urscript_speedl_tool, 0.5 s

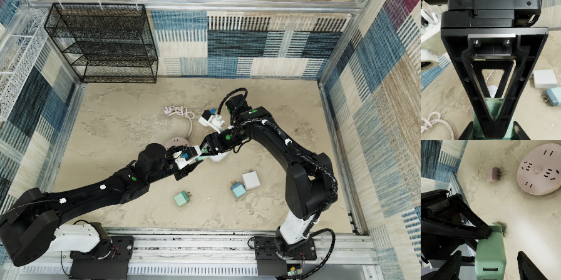R -16 764 374, -77 61 -17, 47 73 50, 58. L -42 770 363, 75 40 52, 43 30 -85, 39. Camera 938, 1 88 48, 100 -1 0

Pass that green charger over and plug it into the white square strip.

speedl(in_tool([0.000, -0.001, 0.002, 0.01, -0.01, 0.01]), a=5) # right
rq_move(255) # right
speedl(in_tool([0.001, 0.000, -0.001, 0.00, 0.00, 0.00]), a=5) # left
rq_move(255) # left
